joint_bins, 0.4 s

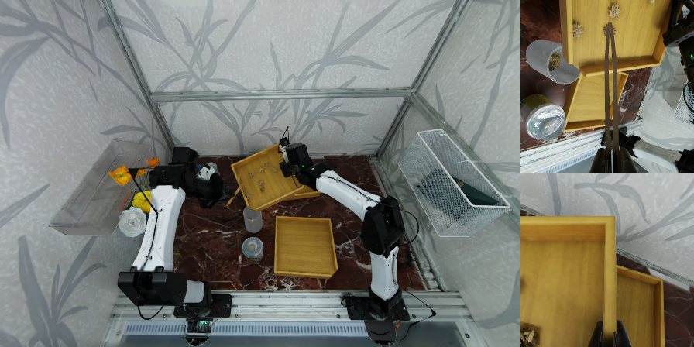R joints 35 117 103 -20 19 -4, 510 -17 217, 82 18 -54, 35 -91 23, 9. L joints 1 80 94 -82 41 -32, 272 196 303, 27 -65 -71, 29 -65 70, 8. Camera -125 69 888, 64 4 -76, 2 -100 -3

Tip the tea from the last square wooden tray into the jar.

137 116 110 154 145 111 0 128 128 128 128 128 128 0
